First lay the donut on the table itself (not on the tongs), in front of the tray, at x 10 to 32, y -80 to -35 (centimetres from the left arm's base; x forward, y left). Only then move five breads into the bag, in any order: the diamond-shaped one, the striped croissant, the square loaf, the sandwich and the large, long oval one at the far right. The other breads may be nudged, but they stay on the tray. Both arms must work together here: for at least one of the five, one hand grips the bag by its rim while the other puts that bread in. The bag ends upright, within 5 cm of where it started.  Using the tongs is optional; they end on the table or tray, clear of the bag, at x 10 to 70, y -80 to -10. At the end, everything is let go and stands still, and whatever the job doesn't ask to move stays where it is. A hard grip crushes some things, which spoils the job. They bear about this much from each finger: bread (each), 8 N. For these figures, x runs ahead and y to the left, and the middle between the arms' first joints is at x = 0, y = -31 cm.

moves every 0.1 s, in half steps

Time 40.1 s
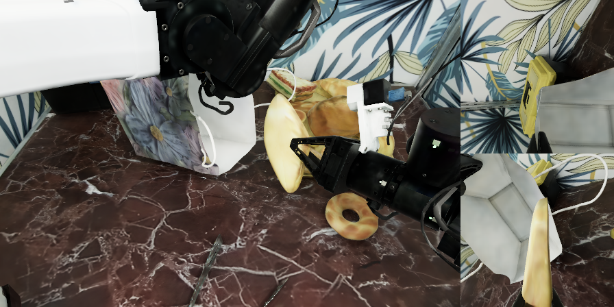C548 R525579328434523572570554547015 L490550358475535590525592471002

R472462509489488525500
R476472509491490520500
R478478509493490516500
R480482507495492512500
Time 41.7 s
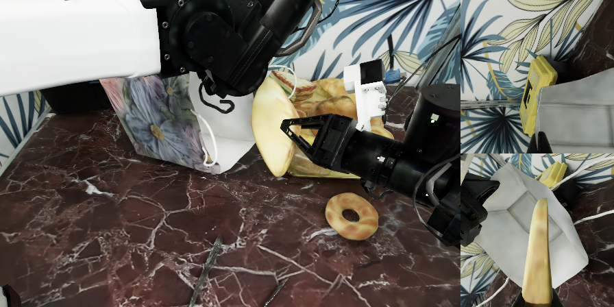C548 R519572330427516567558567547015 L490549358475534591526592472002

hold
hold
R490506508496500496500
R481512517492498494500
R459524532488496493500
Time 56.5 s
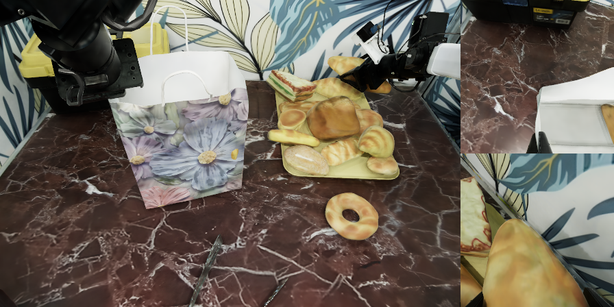C548 R583605424452550572570472566073 L449569343482580557596502527002

R498514500
R498512500
R498512500
R498510500
R498506500
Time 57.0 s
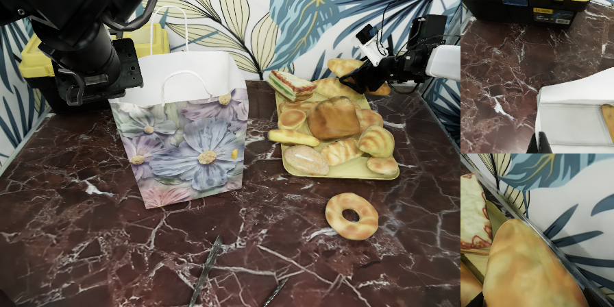C548 R583606424452550572570473566073 L449569343482580557596502527002

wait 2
R500496502
R500496502
R496488494498502504500 L500490502500502502498
R493482488496506506500 L500478502500504502498
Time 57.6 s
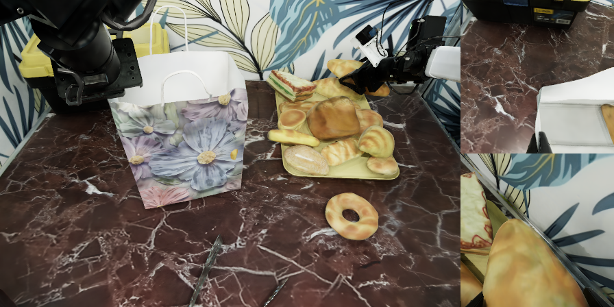C548 R583608424452551572571474566073 L449568342481580557596503527002

R487464473495512512500 L502460510498512506498
R480436463495516516500 L511448520498518508498
R476384451499522520500 L520440533497530514498
R470338449507524520500 L524444539495538520498
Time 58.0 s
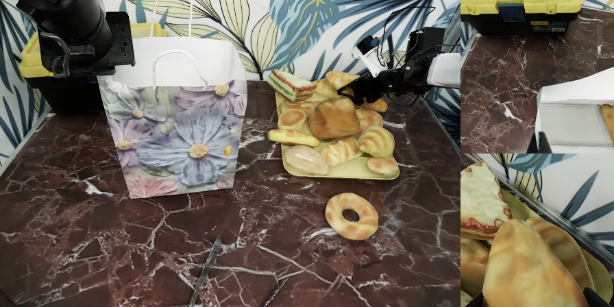C548 R582613416452555568577489563073 L449559344482579558598509519002

R455320438511526522500 L530446545493550532498
R445326429511526524500 L536444548494558538498
R440346419509524524500 L551446554496564548498
R442362417509522524500 L561450555501568554498
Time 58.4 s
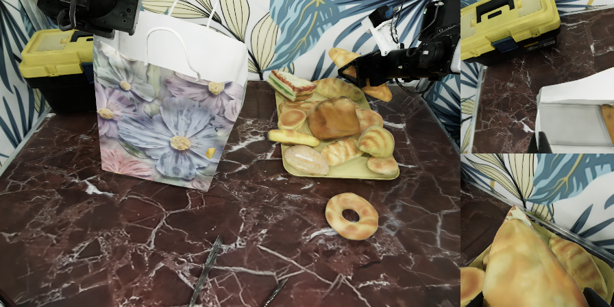C548 R572589402453548574584499554073 L454546353482576562595530491002

R444372411511520522500 L574460551505568562498
R444376407513520521500 L586468544511568566498
R441380403515518521500 L596480536519562567498
R439382401517516521500 L602486531527556567498
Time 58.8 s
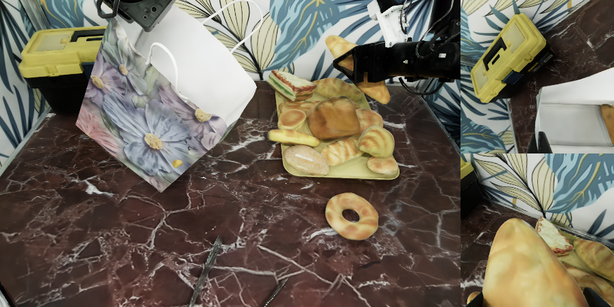C548 R561576385453542578587508549073 L466540357480568571571560462002

R439392397519512521500 L601502527533544559498
R439402395519512523500 L597514523536534552498
R437418391517510525500 L583516518538524540498
R435428391515508529500 L571506511541516528498
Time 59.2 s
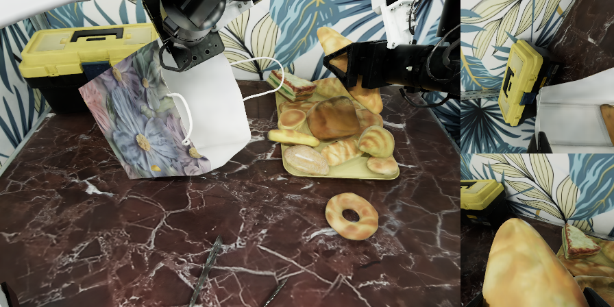C548 R548566367449532579586516549073 L481548358476554581536582456002

R431446391510506534500 L554492507541508514498
R429458393506506538500 L544486506538504504498
R423484403496506542500 L534482506532500497498
R424502411488506547500 L528484507526500493498
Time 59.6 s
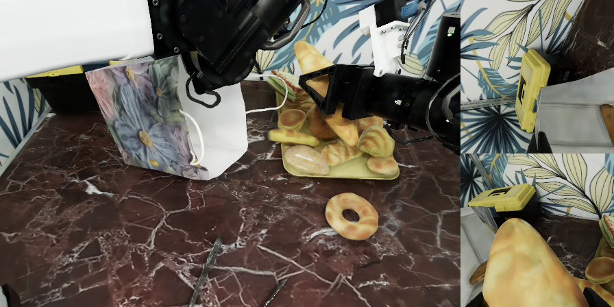C548 R532565347440525576579532552073 L487551357474541587523590464002

R427524427476506547500 L524482505522500491498
R429538439468508548500 L520486505516500489498
R440538455468512542500 L518488503514500489498
R448538466468514538500 L518490501511500487498
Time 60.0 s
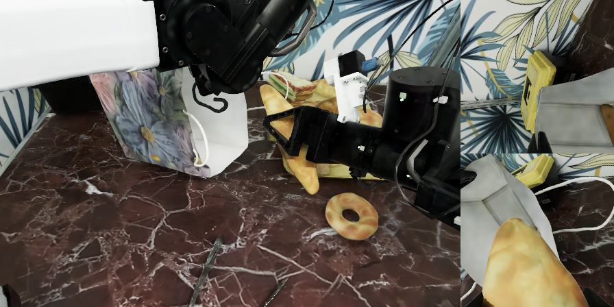C548 R518578334433529568570556545073 L488550358473537589522592469002

R463528480473516529500 L518492501509502488498
R473522487479516523500 L516494501509502488498
R486504495489514519500 L514494503507502488498
R492494500495512514500 L514494501507502488498
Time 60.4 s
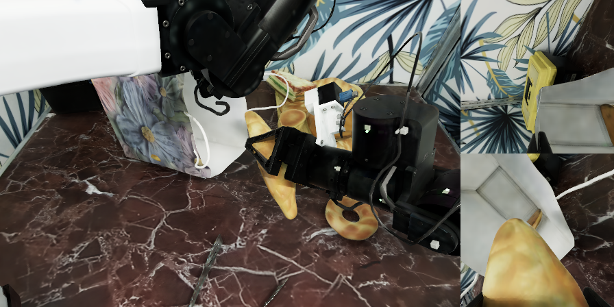C548 R512586329432534565566568533073 L488550357473536589521593469002

R498484506501512512500 L514490501507502486498
R500478508504510508500 L512490501507502488498
R504478508508508506500 L508490502506500490498
R504478508508506504500 L506492502504500492498
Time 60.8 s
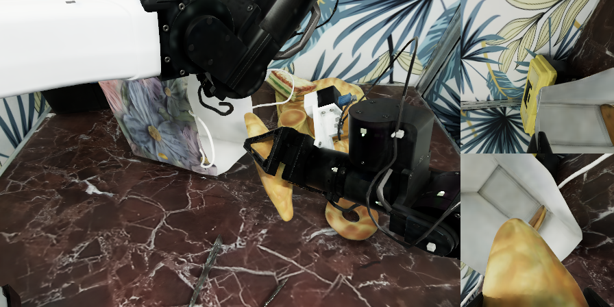C548 R511586329432534565564570530073 L490550358474534590524593472002

R504478508508506504500 L502494500
R504478508508506504500 L502496500
R504480506508506502500
R504482504508504502500
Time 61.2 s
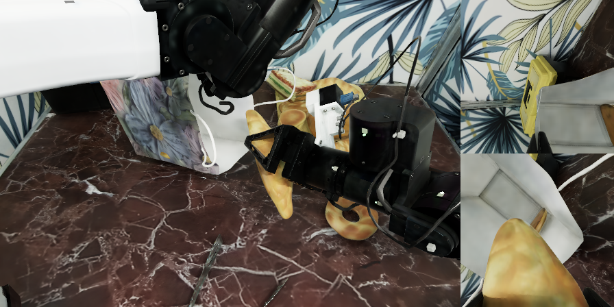C548 R512586330433533567565570530073 L490549358475534591526593472002

R502484502506502502500
R502488500
R500494500
hold
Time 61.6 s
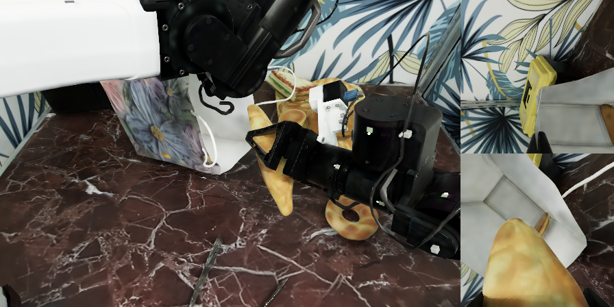C548 R512583331434530569564570531073 L490549358475534591526592473002

hold
hold
hold
hold
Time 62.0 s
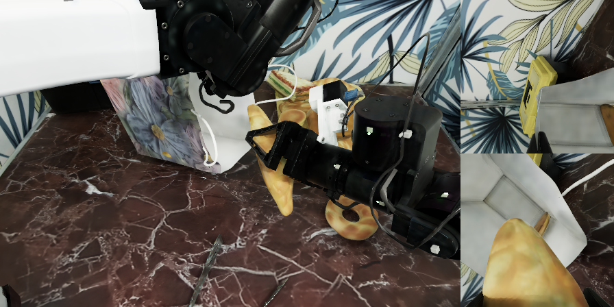C548 R512583331434530569564570531073 L490549358475534591527592473002

hold
hold
hold
hold
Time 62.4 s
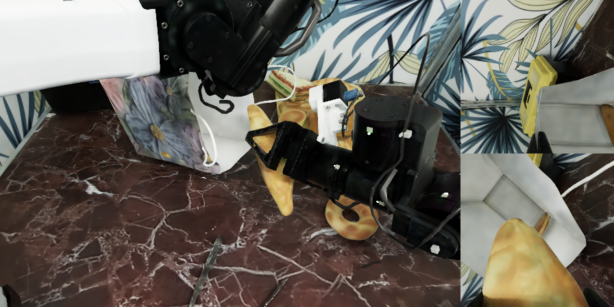C548 R512583331434530569564570531073 L490549358475534591526592473002

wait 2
R490506506498498498500
R483508515496498496500
R463514530494498496500
R448508544494498496500
R437500557
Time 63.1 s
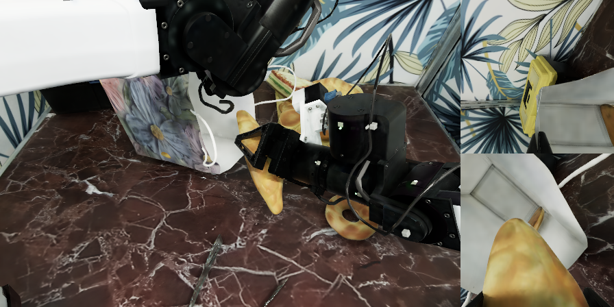C548 R509588333435536567567568528073 L490549358475534591526592472002

R433492565498498500500
R433488567
R435488565
R446492553500500504500
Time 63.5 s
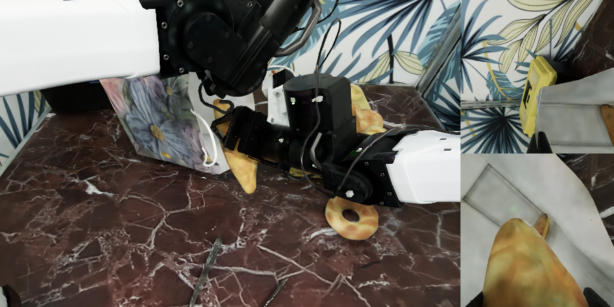C548 R497590344435539565568568528073 L490549358475534591526592472002

R454494544
R464494536
R467492532
R479494523
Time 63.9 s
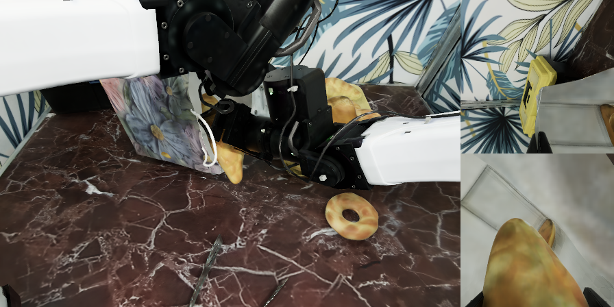C548 R493590348435539565568568528073 L490549358475534591526592472002

R487494517
R492492510
R492492510
R492492510
R492492510
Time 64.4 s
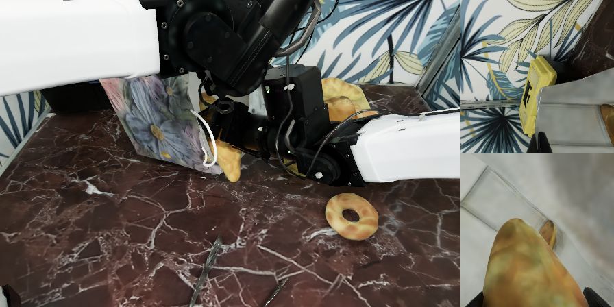C548 R492590349434539565568568528073 L490549358475534591526592472002

R494494508
R496496506
hold
hold
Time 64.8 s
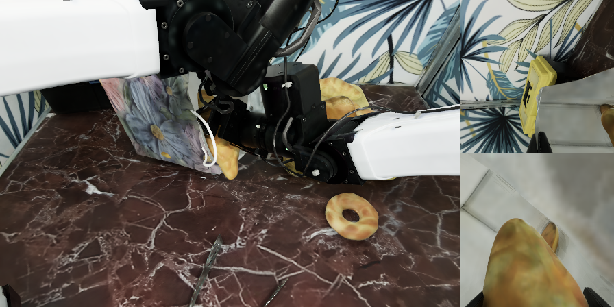C548 R491590350434538565567569528073 L490549358475534591526592472002

hold
hold
hold
R502500500500498498518
R500500500500498498518
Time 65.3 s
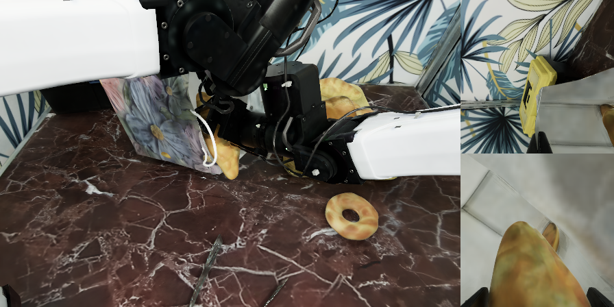C548 R491589350434538565567569528080 L490549358475534591526592472002

R500502500500498498511
R504506502 L502502500
R504506502 L504502500
R504506502 L504502500
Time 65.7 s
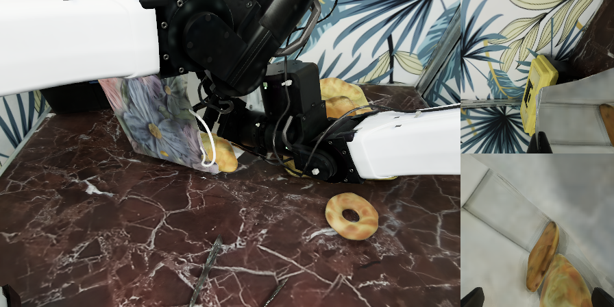C548 R490589350433537564566570528089 L489549358474534590526593473002

R504506500 L504502500
R502506500 L504502500
R502506498 L504502500
R513502487 L504502500
R527500475
R548498454502500498500
R563494435
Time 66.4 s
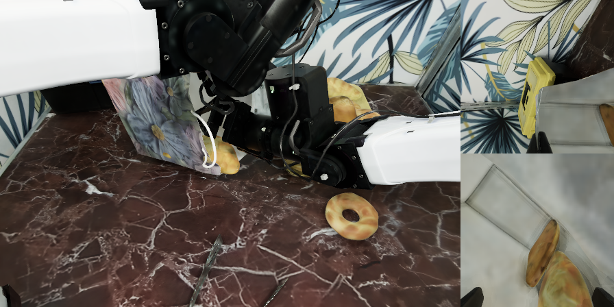C548 R494589346433538564567568529090 L491549357476535591526592471002

R571488429502502504500 L494498502
R571482433502504508500 L490496502
R566492449502508506500 L490496502
R562500465500510504500 L492496502
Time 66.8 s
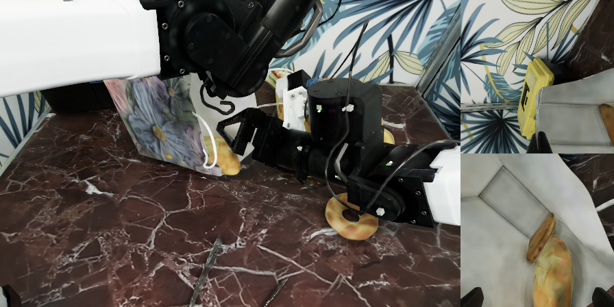C548 R503585337433534566566568532090 L491550357477536591526592471002

R580518496496520494500 L492496502
R601534517491530486500 L492496502
R632548536487544477500 L488492505502496498498
R650560541483550471500 L486486505498498496498
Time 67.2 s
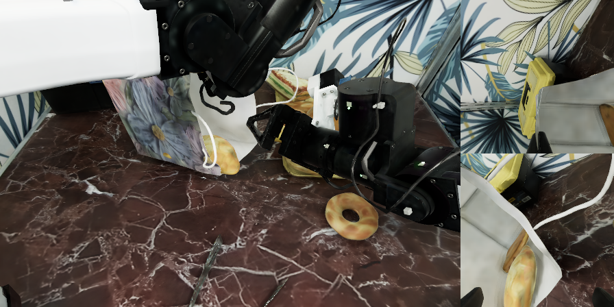C548 R519587343447539575575563520090 L491549357476535591526592471002

R664566536478554465500 L482476507496498490498
R670568530476556463500 L474468509491498486498
R669564522474554463500 L467468512485498479498
R669554520476554463500 L462470510479498475498
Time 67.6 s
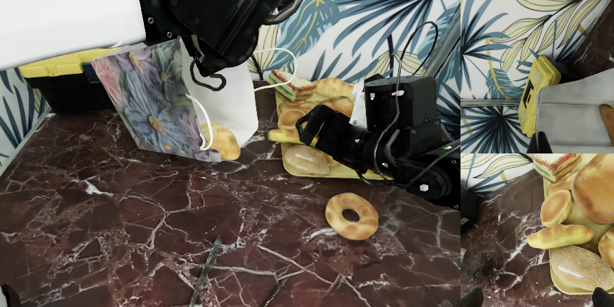C548 R547597349478554581587548491090 L486542360476538590534590471002

R669546520474554463500 L452474506473496469498
R665546522474552465500 L448480504468494463498
R647548519475546469500 L438504499462486456498
R629548514475540475500 L432524495456480450498
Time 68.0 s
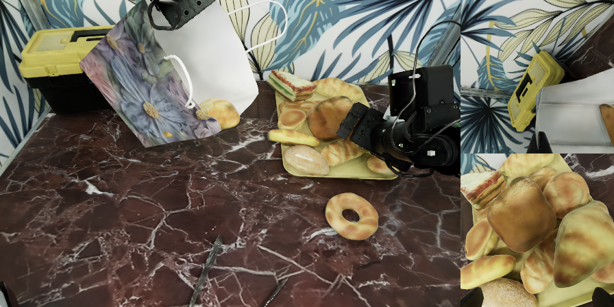C548 R574604354510564576589529464090 L475532362479549585555578469002

R590536506481530483500 L429552485453472444498
R564522503487522489500 L431566473453464438498
R534510496494514494500 L438582459459456434498
R520506495496510498500 L446582450467450431498
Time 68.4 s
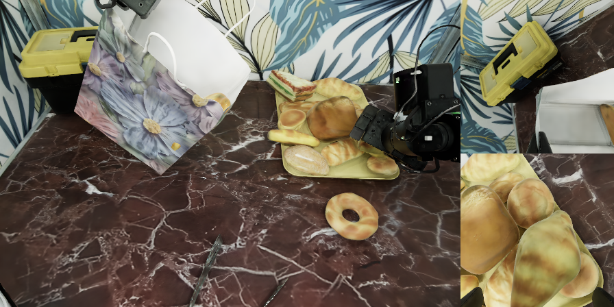C548 R584607355521568570587520455090 L460539361479567571580554473002

R512504493498508500500 L455582442477446431498
R510504494498506502500 L459576434485440431498
R508504494498506502500 L471570435495440434498
R508504494498506502500 L479568445501440438498
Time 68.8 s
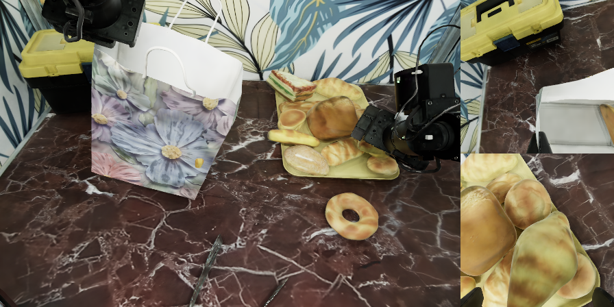C548 R585607355522568570587519454090 L451552350479577560595530495002

R504502494500506502500 L492568458505446446498
R504502496 L499566470508452452498
L505560480508460460498
L509552486508470466498
